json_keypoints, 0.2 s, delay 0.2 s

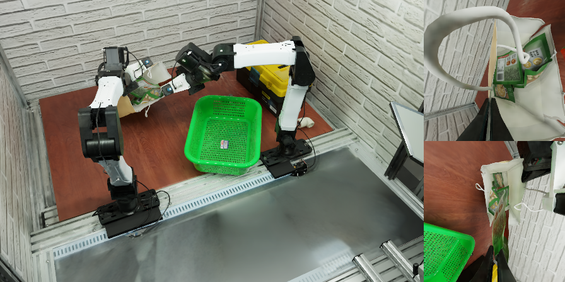R 251 19 275, 72 30 -62, 59 20 79, 5. L 366 177 257, 77 -28 -58, -64 -32 -70, 2. Camera -738 326 1025, 64 -28 -71, -40 -92 0
{"right": {"points": [163.7, -17.7, 349.6, 243.4, 16.3, 265.7, 257.9, 21.2, 285.0]}, "left": {"points": [274.5, 210.4, 326.8, 359.3, 173.7, 249.5, 373.5, 180.7, 264.9]}}

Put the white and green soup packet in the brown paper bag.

{"right": {"points": [212.5, 13.7, 307.3, 295.7, 55.8, 231.2, 306.7, 59.2, 247.6]}, "left": {"points": [274.5, 210.5, 326.9, 360.1, 174.2, 250.3, 372.9, 180.5, 264.2]}}
